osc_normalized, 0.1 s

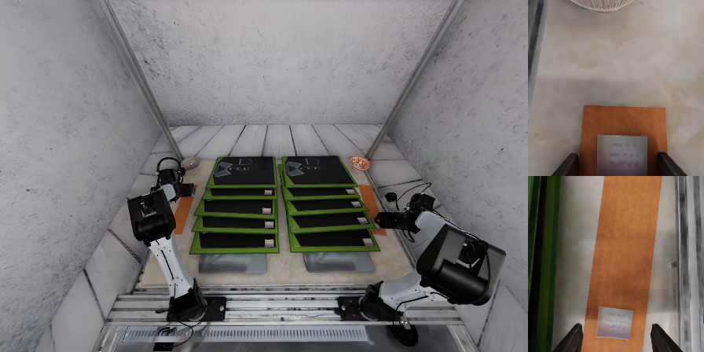R 318 -475 58, 47 0 -89, -1 -100 -1, 56. L 527 485 15, 62 2 -79, 4 -100 1, 56. Camera -59 61 801, 66 0 -75, 0 -100 -1

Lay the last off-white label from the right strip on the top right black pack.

[-0.011, -0.007, -0.034, 0.004, -0.003, 0.001, -0.18, -0.003, 0.001, 0.001, 0.000, 0.000, 0.000, -0.19]
